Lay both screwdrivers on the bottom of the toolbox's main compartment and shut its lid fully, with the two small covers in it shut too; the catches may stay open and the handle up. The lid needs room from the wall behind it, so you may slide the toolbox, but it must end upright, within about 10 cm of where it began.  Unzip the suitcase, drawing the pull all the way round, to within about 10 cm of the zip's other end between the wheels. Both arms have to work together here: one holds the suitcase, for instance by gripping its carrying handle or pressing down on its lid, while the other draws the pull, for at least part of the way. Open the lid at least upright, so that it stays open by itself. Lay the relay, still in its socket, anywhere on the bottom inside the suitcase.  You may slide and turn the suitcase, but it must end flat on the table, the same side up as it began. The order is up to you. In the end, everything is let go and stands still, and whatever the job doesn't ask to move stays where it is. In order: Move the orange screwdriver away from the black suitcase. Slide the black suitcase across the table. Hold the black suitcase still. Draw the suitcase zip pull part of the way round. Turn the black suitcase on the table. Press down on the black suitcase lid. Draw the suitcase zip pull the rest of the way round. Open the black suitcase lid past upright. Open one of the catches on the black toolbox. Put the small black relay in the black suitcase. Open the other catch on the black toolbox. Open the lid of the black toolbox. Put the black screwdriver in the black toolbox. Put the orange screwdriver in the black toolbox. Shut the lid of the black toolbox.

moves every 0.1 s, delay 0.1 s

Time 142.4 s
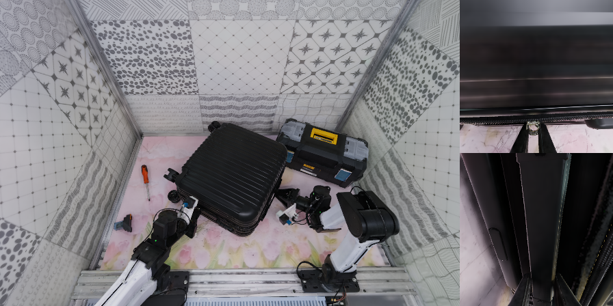C552 R551709355419525553479403513022 L471701328544549575586499449008

R500500504 L522499485
R500500504 L523499484
R500500504 L523499485
R501500504 L525499485502500499500
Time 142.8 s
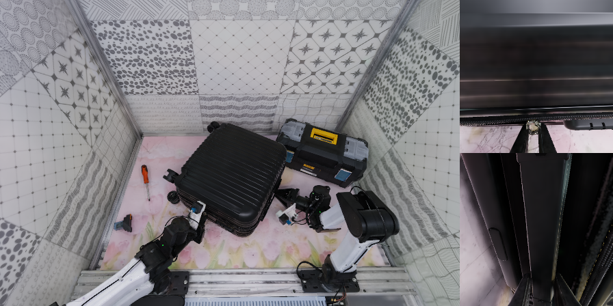C552 R550709355419525553479403513022 L478701324544549575586500450008

R501500504 L526498484503500498500
R501500504 L529498483504500498500
R502500504 L530498482504500498500
R502500504499502501490 L534498480503501498500
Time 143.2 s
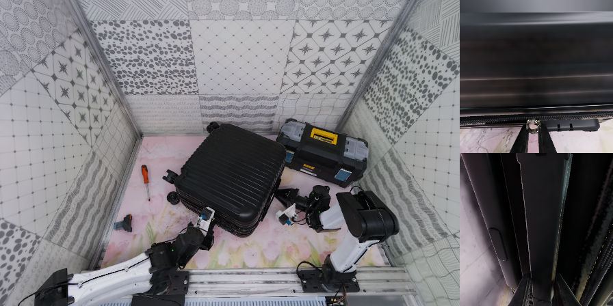C552 R550709354419525553478403513022 L487701318544547577587500451008

R502500504499502501490 L537498477502502498500
R502500504499502501490 L538497476502505498500
R502500504499502501490 L537497476502508498500
R502500504499502501490 L530499480502508499500
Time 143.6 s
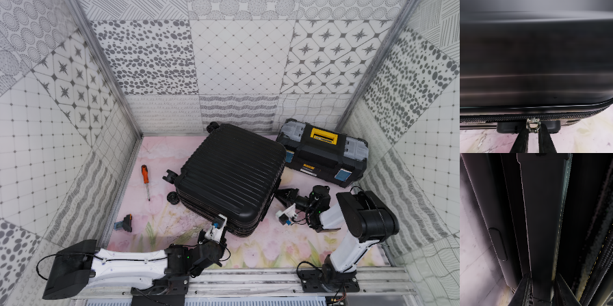C552 R550709354419525553478403513022 L499701312545545577586500449008

R502500504499502501490 L525500482502508500500
R502500504499502501490 L524500484502504500500
R502500504499502501490 L522500486503500499500
R502500504499502501490 L523500487503495499500
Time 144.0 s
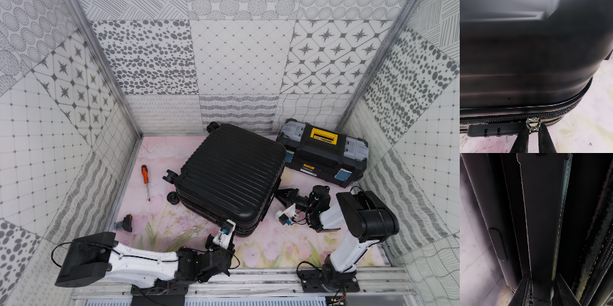C552 R550709354419525553478403513022 L506701308547543577585500448008

R502500504499502501490 L521500490504491499500
R502500504499502501490 L520499493505488499500
R502500504499502501490 L518499496506487498500
R502500504499502501490 L517499499506486499500
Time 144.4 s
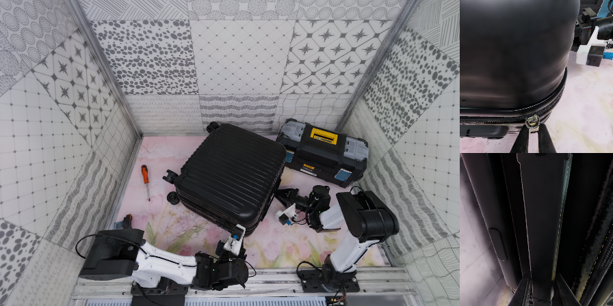C552 R550709354419525553478403513022 L513701306539540583590500457008

R502500504499502501490 L516499501506486499500
R502500504499502501490 L516499503506486499500
R502500504499502501490 L514499504507486499500
R502500504499502501490 L511500504506487500500
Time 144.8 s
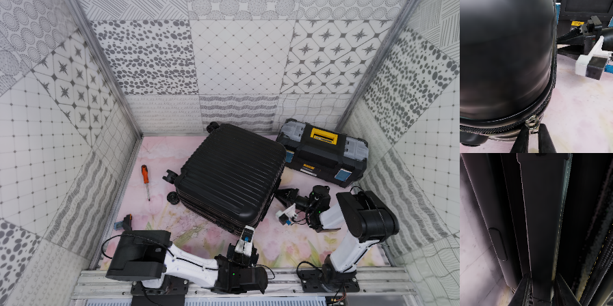C552 R550709354419525553478403513022 L520701308528536589595500470008

R502500504499502501490 L508500505506487500500
R502500504499502501490 L507500505504489501500
R502500504499502501490 L506500505504490501500
R502500504499502501490 L505500506504490501500
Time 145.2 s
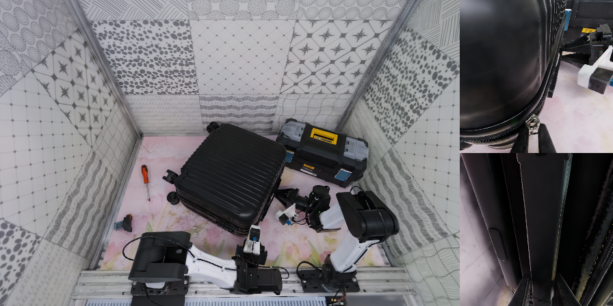C552 R550709354419525553478403513022 L524701309518534592598500481008

R502500504499502501490 L505500506504490501500
R502500504499502501490 L505500508504490502500
R502500504499502501490 L505500509503490502500
R502500504499502501490 L504500510503490502500
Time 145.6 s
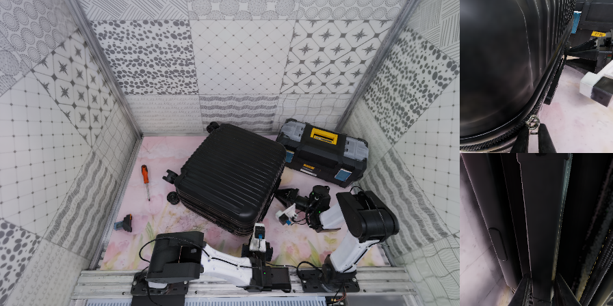C552 R550709354419525553478403513022 L527701312507534594600500492008

R502500504499502501490 L504500511504490502500
R502500504499502501490 L504500512504493502500
R502500504499502501490 L504500513504495502500
R502500504499502501490 L504500513504499502500
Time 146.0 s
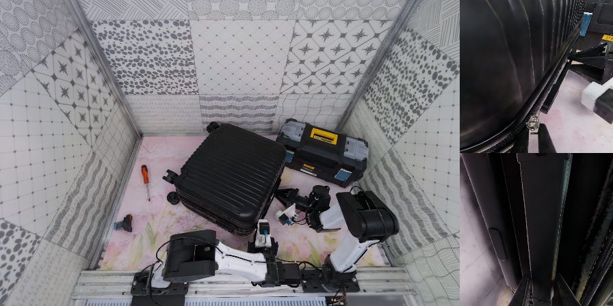C552 R550709354419525553478403513022 L529701315500534594600500500008

R502500504499502501490 L507500516504501501500
R502500504499502501490 L512500521504501502500
R502500504499502501490 L514500525504501503500
R502500504499502501490 L511501519503501503500
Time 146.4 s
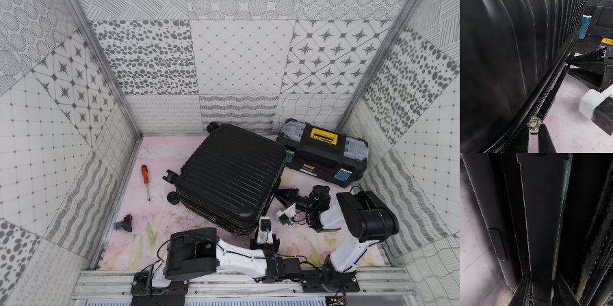C552 R550709354419525553478403513022 L532701319500533594600499500008

R502500504499502501490 L507501512503501503500
R502500504499502501490 L503501507503500504500
R502500504499502501490 L500501505504500504500
R502500504499502501490 L499501505504499504500
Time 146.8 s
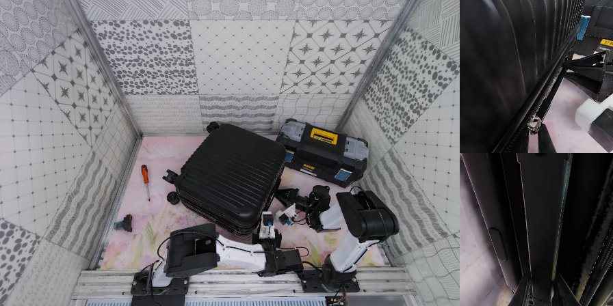C552 R550709354419525553478403513022 L533701321501534594600499500008

R502500504499502501490 L500501505504499504500
R502500504499502501490 L499501504504499503500
R502500504499502501490 L499501503503500503500
R502500504499502501490 L499501501502500503500
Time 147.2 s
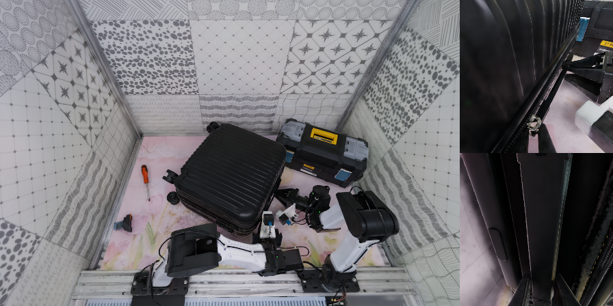C552 R550709354419525553478403513022 L534701322500532595600500500008

R502500504499502501490 L498501501
R502500504499502501490 L497501500
R502500504499502501490 L497501500
R502500504499502501490 L497501500
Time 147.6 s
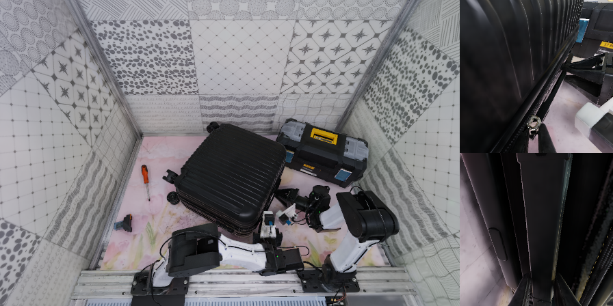C552 R550709354419525553478403513022 L534701323500531595600500500008

R502500504499502501490 L497501500
R502500504499502501490 L497501500
R502500504499502501490 L498501500
R502500504499502501490 L498501500
R502500504499502501490 L498501500
R502500504499502501490 L498501500
R502500504499502501490 L498501500
R502500504499502501490 L498501500
R502500504499502501490 L498501500
R502500504499502501490 L498500500
R502500504499502501490 L498500500
R502500504499502501490 L498501500
R502500504499502501490 L498501500500500501520
R502500504499502501490 L498500500500500501520
R502500504499502501490 L500499500500500500513
R503500504499502501490 L499498503
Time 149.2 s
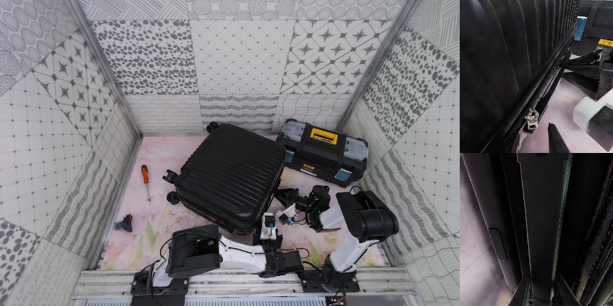C552 R550709354419525552478403513022 L534702321501531595600501499026

R503500504499502501490 L499498503
R503500504499502501490 L499498503
R502500504499502501490 L499498502
R502500504 L499498502
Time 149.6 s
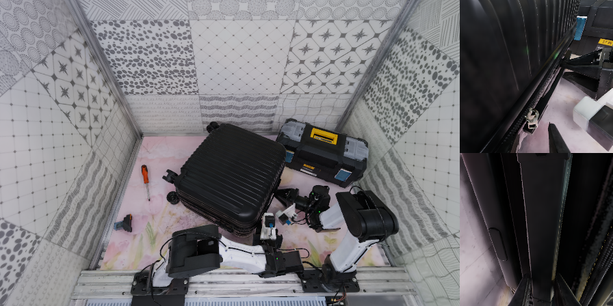C552 R550709355419525552479403513022 L534702321501531595600501499026

R503500504499502501490 L500495496
R503500504499502501490 L502492489
R503500503499503501490 L504487475
R502500503 L506482462500501500500
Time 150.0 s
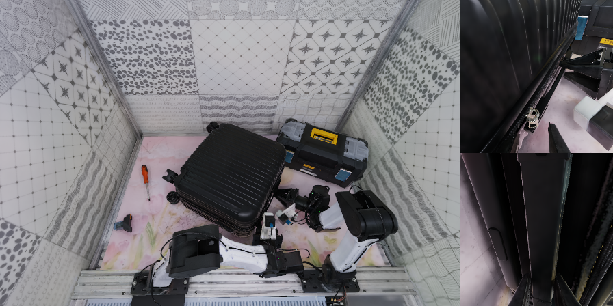C552 R550709355418525552479403513022 L534701321499531595600502500027

R502500503 L496480451497509511494
R503500503 L484481445493516521494
R503500503498502501490 L467483452489521530489
R503500503498502501490 L458480459485523532489
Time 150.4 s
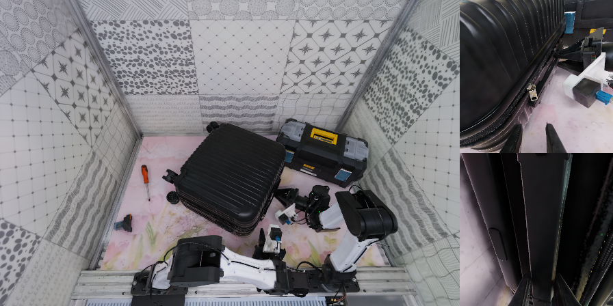C552 R550709355418524552479403513022 L531697306504534594597522488018

R502500502 L446480473478522530490
R502500502 L440483483473521528493
R502500502 L432489497467515519495
R502500502 L429493507463509510500
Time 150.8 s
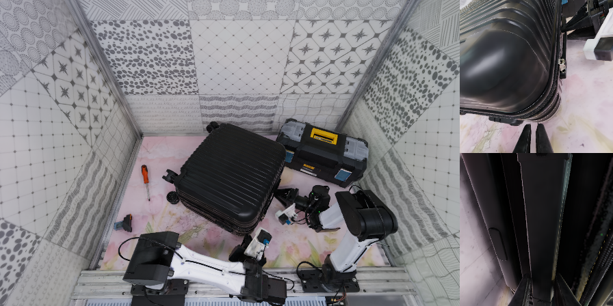C552 R550709355418524552479403513022 L514690302508550586585541468002

R502500502 L429498515462501497500
R502500502 L434501515463498488500
R502500502 L446503511471498481500
R502500502 L458503509478500477500
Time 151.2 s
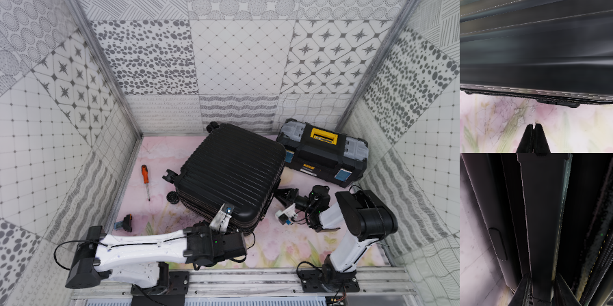C552 R550709355418524552479403513022 L485686312502575566590527466000

R502500502 L471502510489503476500
R502500502 L480499515497506475500
R502500502 L488495519507509478500
R502500502 L492489524515511481500
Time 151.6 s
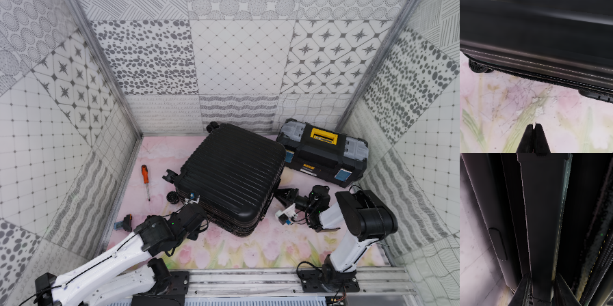C552 R550709355418524552479403513022 L464690317507582557597508476000

R502500502 L506485528518514486500
R502500502 L516481533518514489500
R502500502 L530479535515515491500
R502500502 L536478535513513491500
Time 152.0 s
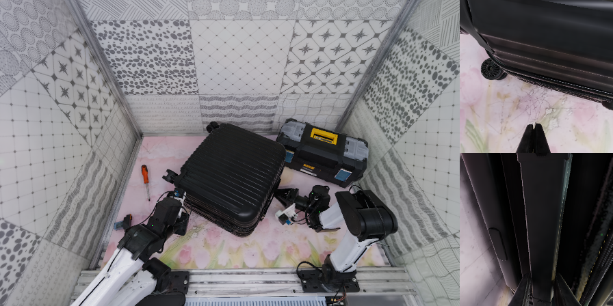C552 R550709355418524552479403513022 L457692324513576564597504475000

R502500502 L532478528512510491500
R502500502 L527476520512508490500
R502500502 L523473514512507489500
R502500502 L521473512512507489500
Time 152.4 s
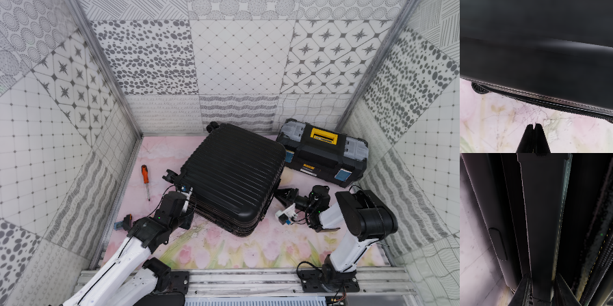C552 R550709355418524552479403513022 L460693328514577563596505472000

R502500502 L520475510511506490500
R502500502 L519475510510506490500
R502500502 L517478509509505492500
R502500502 L513483508507504494500
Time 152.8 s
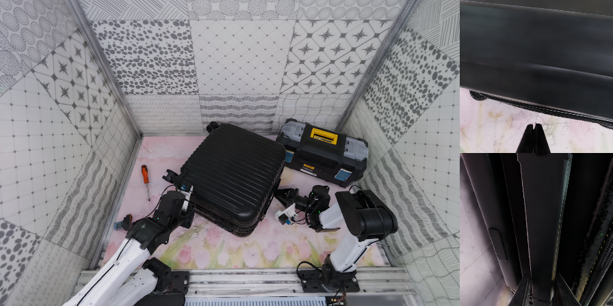C552 R550709355418524552479403513022 L462691329519573566595502470000

R502500502 L509486506506502495500
R502500502 L505489505504501497500
R502500502 L502493503
R502500502 L501497501
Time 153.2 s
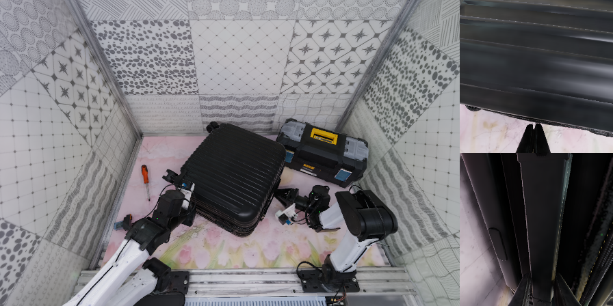C552 R550709355418524552479403513022 L465687331524568569595500468000

R502500502
R502500502 L499503499
R502500502 L498503499
R502500502 L498503499
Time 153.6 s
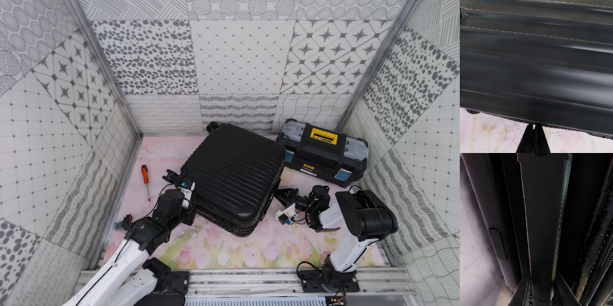C552 R550709355418524552479403513022 L465686331524568569594500467000

R502500502 L498502499
R502500502 L499502499
R502500502 L499502499
R502500502 L499502499
R502500502 L499502499
R502500502 L499502499
R502500502 L499501499
R502500502
R494500493497497502490 L501498503501500499500
R487501483496491503490 L503494506503500498500
R477501473496493503490 L501491511504502497500
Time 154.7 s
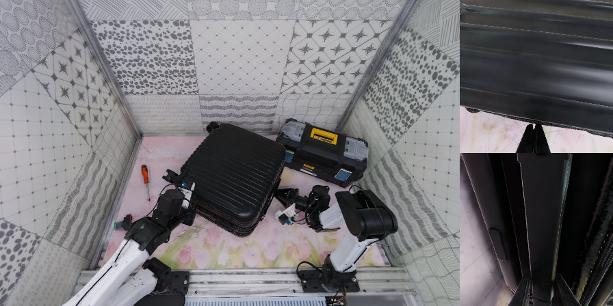C552 R550709355418524552479403513022 L465687331524568569594500467000

R468501464496495503490 L500488515506504497500
R458501455497501502490 L496488516506506497500
R453500450497505502490 L495490515505510498500
R451499449497506502490 L497490515505514497500
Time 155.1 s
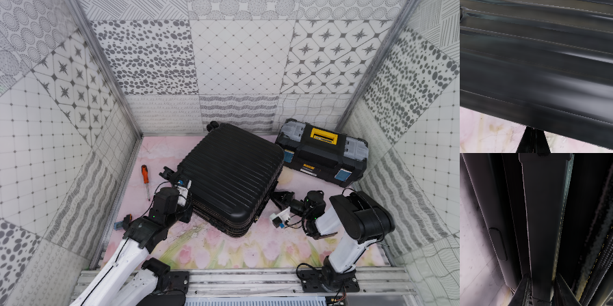C552 R542709349424525561480403514022 L459687334520568570596502471000

R453498450498507503490 L503489515505519496500
R455497451498507503490 L507487516506523494500
R456496452499507503490 L511486516506526493500
R455496453498507504490 L513485517507529492500
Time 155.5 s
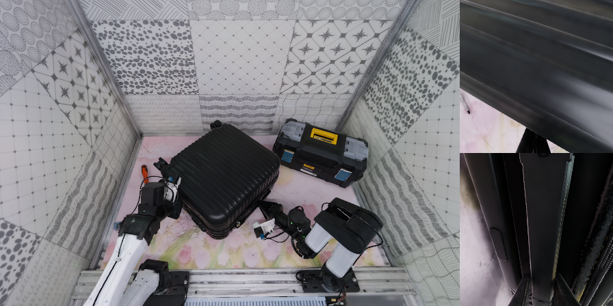C552 R531709341436525573482403518022 L449688337517571568596505472000

R454496454498507504490 L516484517507532491500
R450496456498508504490 L516484517508533490500
R447496457497508504490 L517484517508534489500
R446497458496509504490 L519484516508534488500
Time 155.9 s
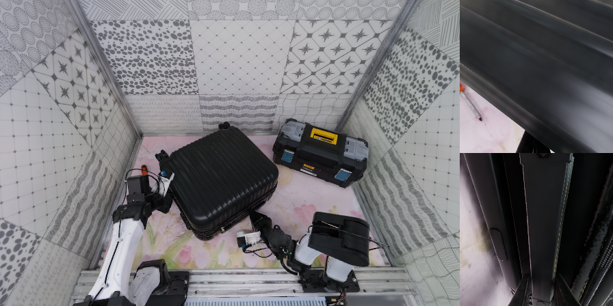C552 R521709330453525584486403521022 L441689342522574563592505462000

R445498458495509505490 L520485514507535487500
R447499460495509505490 L521485513507534486500
R450499461495509505490 L522486512506533485500
R455499465495507506490 L523487511506531485500
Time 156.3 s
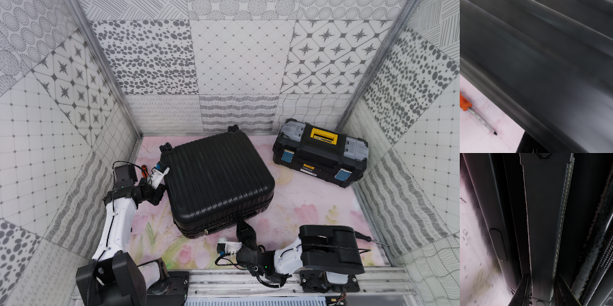C552 R509709322472524593491403523022 L435689349532575558584505447000

R460500467495506506490 L522488510505530484500
R465500470495504506490 L522488511504525484500
R467500471495504506490 L521488513504521483500
R470499471495503506490 L520489515503515484500
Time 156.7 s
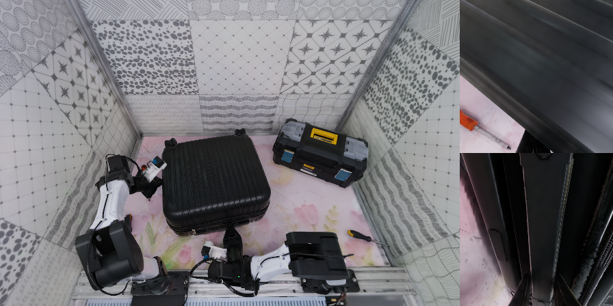C552 R500709316488522597496402522022 L431689356544574551573504432000

R471499471495503506490 L520489517503510484500
R473498470496503506490 L522489519503508484500
R475499470496503505490 L524490522502507484500
R478498470497504505490 L528490523502507484500
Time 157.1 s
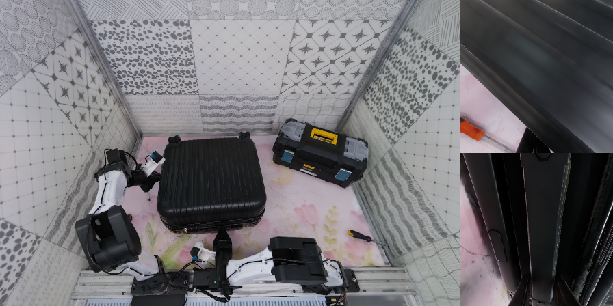C552 R492709314496521598499402521022 L429689363546573550572502430000

R481498470497504505490 L533491524501508484500
R486498471498503505490 L536492519500509485500
R490497473498502504490 L537493515500510485500
R498499478497501502490 L529494508500507488500
